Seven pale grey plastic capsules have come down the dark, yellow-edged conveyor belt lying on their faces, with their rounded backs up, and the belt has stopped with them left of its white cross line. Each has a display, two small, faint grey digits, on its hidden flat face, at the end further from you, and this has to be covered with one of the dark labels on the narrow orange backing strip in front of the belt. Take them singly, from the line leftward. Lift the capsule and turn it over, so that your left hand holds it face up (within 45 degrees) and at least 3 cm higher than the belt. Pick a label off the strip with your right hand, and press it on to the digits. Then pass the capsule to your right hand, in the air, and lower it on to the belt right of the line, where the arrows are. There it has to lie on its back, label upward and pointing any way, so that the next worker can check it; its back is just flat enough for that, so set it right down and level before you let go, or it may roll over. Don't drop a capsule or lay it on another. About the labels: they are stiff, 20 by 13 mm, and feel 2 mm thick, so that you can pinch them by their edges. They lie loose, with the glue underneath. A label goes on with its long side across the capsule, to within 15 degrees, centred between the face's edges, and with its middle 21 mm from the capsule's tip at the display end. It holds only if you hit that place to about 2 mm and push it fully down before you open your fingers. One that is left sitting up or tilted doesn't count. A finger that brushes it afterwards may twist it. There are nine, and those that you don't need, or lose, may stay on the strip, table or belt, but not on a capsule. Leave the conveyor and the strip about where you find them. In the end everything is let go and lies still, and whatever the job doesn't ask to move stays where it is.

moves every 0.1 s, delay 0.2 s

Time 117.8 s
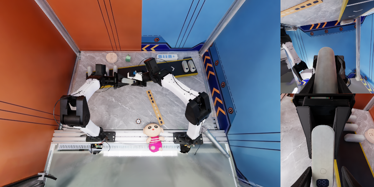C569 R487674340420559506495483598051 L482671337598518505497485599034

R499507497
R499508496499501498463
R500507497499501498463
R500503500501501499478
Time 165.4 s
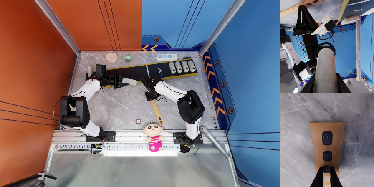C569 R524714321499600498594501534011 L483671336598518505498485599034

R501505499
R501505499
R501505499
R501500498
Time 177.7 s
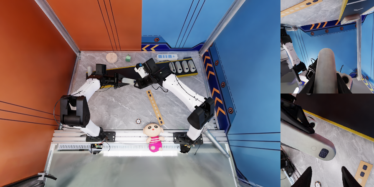C569 R497674333439579512562537570051 L483671336598518504498484599034

R487474510549449511500
R488474507545454510500
R490476506534466509500
R492481504523476507500
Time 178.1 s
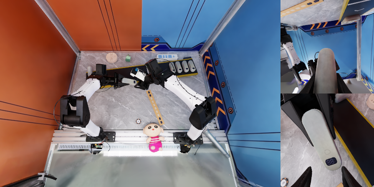C569 R494672335428569509516503599051 L483671336598518504498485599034

R495486503514486505500
R496488505508492504500
R497489506505496504500
R497489506503498504500
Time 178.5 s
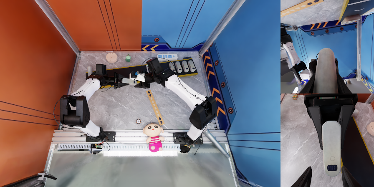C569 R492670335424565507497486599051 L483671336598518504498485599034

R498489506502499504500
R498490507502499504500
R498492506501500503500
R498496504
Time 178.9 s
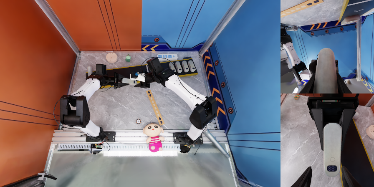C569 R492668336423563506495484599051 L483671336598519505498485599034

R498501501
R499504500
R500504500
R500502499
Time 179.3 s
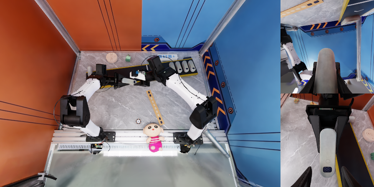C569 R492667337422562507495483598051 L483671336598519505498486599034

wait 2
R499502500
R498504501
R493513503
R488521505
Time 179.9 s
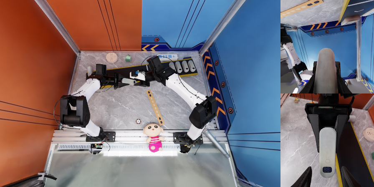C569 R492667337422562507496484599051 L483671336598519505498485599034

R486525505
R486526503
R491519501
R496514500
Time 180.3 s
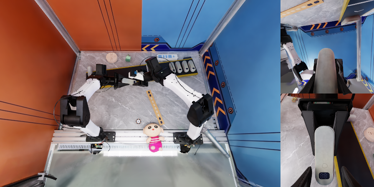C569 R488672339421561506495484599051 L483671336598519505498485599034

R499510500
R500510499
R501510498
R501511498
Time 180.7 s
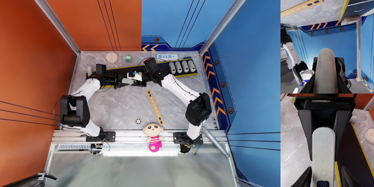C569 R487673339420560507496483598051 L483671336598519505498485599034

R501509498500501498464
R500506499500500499464
R500502500500500499479
R501501501501501499481
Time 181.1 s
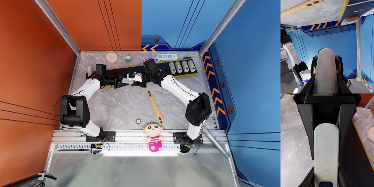C569 R487675338421561506495484599034 L483672336598519505498485599034

R501501502501501499481
R501501502501501499481
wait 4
L501499500499500499518
L501499500499500499518
R508500501 L500499500499500499516
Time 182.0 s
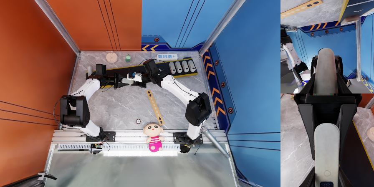C569 R487675339422562507496484599034 L483672336598519505498485599036

R513496498
R524493497499497503490 L500503501
R533487498500497504490 L500504501
R540478502500501505490 L500504501501499501500
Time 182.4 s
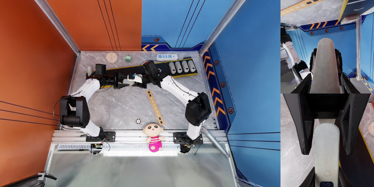C569 R491682339426567508498486599034 L483670336598518505498485599051

R540469504500503506490 L500504501502499502500
R544466512497514504490 L500504501512497507500
R549470521493523501490 L499502502522495512500
R558479529487536497490 L497502504540491522500
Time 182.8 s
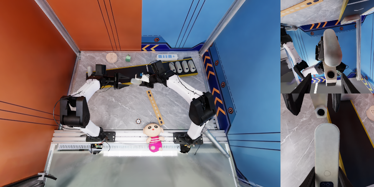C569 R504682343428569513506488599034 L483671336598518505498484599051

R563487536483545494490 L497502508554489531500
R565489541482551493490 L485504518562489539500
R564487545483554492490 L472506529566488545500
R563495547482556492490 L449511542564488551500
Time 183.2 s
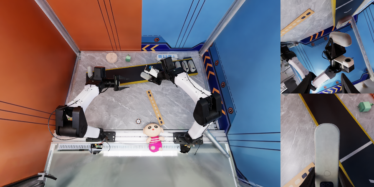C569 R526682355448579531550499586034 L482671334590536525502440580051

R565508545479558491490 L434515548562488556500
R566519540478555491490 L421515553558489562492
R566522536479551491490 L415514553555489565492
R555520525484539493490 L414513552549490569495
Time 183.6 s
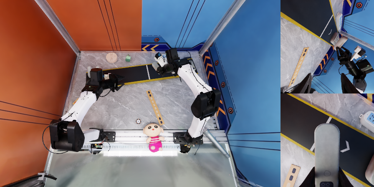C569 R541684370474589538585502553034 L468675343568549554527414544049

R544518515488529495490 L413511551545489572500
R527509501492517498490 L413510552539488574500
R514500498496509500490 L412513552533486575500
R505492498499504502490 L413518549525484568500
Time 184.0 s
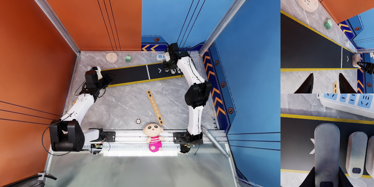C569 R556694379494595531598499521034 L445682355531553579574434514044

R501489501501502503490 L415517546521484562500
R500489501501502503490 L427510538517486547500
R500489502502501503490 L440505531514489534500
R500489502502501503490 L460493521512493522500
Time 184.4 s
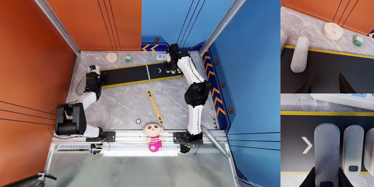C569 R557694378496595529598499518034 L421697368493547588597484517044

R500489502502501503490 L474487516510495515500
R499489501 L484483512509496510500
R498489501 L487486510507496508500
R498489501 L488490508505496506500
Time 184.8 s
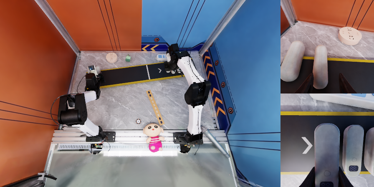C569 R557694378495595529598499517034 L416696371487541590598494517044

R499489501 L488493507504495506500
R500490501 L488494507503495505500
R500492501 L488494506503495505500
R501492500 L490494506503496504500
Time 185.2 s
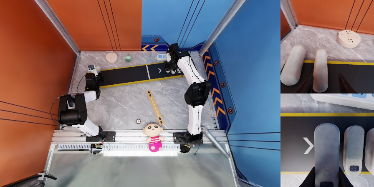C569 R556694378494595530598501518034 L415696371485539591598496518044

R501493501 L492493505503497503500
R501494500 L495495503502498502500
R500497500 L498497501
hold
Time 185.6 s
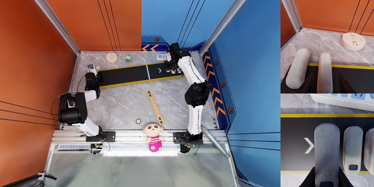C569 R556692378494595531598501517034 L412694373481537591598498521044

R500502500
R500502500 L502501500
R500502500
R500502500
R500502500
R500502500
R500502500
R500502500
R500502500
R500503500
R501504500 L501502499
R501509500 L500505501
R502515500 L500509502
R502523500 L499517507
R502528500 L498522512
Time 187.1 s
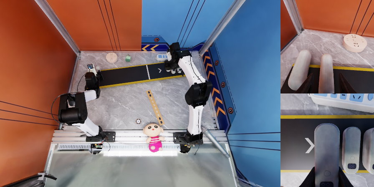C569 R556692378494595531598501517034 L412695373480537591598499522044

R501526502 L497523515
R500524504 L497520517504501500500
R500518505 L497512514505501500500
R500515504 L497505512505501500500
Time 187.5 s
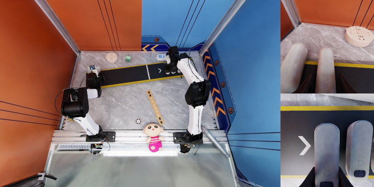C569 R557701377494596529598501517034 L412705376481541589598499522044

R500509504 L498497508505501500500
R501506503 L499495505504501500500
R501506501 L499496503503501500500
R501506499 L499498501
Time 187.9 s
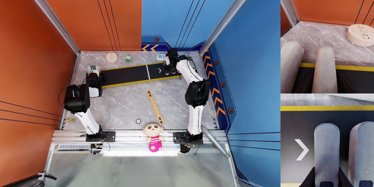C569 R557703378494595531598501517034 L411707379481538590598499521044

R501506499 L499498501
R502507498
R501506498499500499514 L499499500501500500470
R502505498498500499511 L500500500501500500470
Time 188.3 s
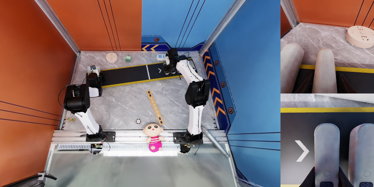C569 R556703379493595532598501517034 L411706379481537591598499521044

R502505498498500499510 L500501500500500500482
R501505497 L501501500500500500481
R501505497 L501501500500500500481
R501505497
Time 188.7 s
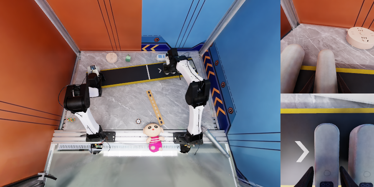C569 R557703379493594532599501517044 L411706379481537591598499521034

R501502496 L500497499
R501498495 L500494499
R501485491 L501480499
R502472487 L501466499
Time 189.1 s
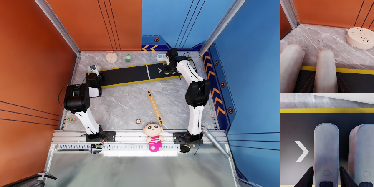C569 R557703378493595532599501517044 L411706379481536591598498521034

R502462486 L508452495500501499490
R501452488 L515439493502501498490
R498446486503500501500 L532437485502504489490
R495446482 L546443475500506480490
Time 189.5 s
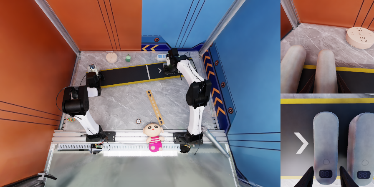C569 R558697374494596528599501517044 L412696377482539590598498521034

R481453464501499500500 L561456465493510464490
R468458450499499500500 L569468457487513451490
R452476437494496498500 L574480451478513441490
R443493432489495498500 L578486448471513436490
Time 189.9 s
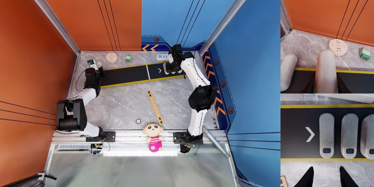C569 R553684364494595530598501519044 L429680370504542591594467511034

R446515434485495496500 L583487446464512434490
R452529435482495495500 L585482446460511433490
R457539440481495494480 L585479445455509435490
R459545444482495494480 L585479444451508437490
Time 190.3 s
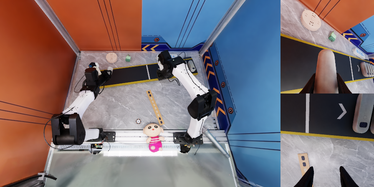C569 R536686347494598518596501528044 L450680358539553575565427518034

R466554454484496495488 L575479448446507441490
R473564461484497495500 L566479452442507443490
R483555475489500497500 L546481465437507447490
R488540487494501499500 L532484474433509451490
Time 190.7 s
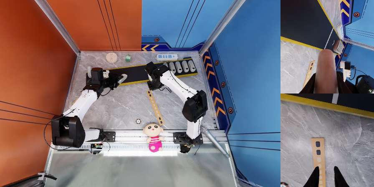C569 R525698331499600503593500536025 L474677343574549547520418554034

R492521494497502500500 L519483481437510458490
R494511497 L511480483443511464490
R495509496 L506479483458510473490
R496509495 L505479483470509480490
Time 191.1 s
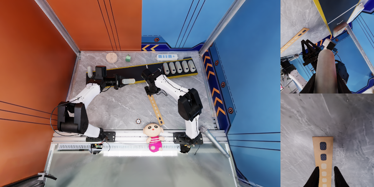C569 R523706330499600500594501535025 L482677340594531516496464593034

R497509494497500499500 L504481484480506487490
R497509494497500499500 L503483486487505491490
R497508495 L502486489491504493490
R498505496 L501488491493503494490
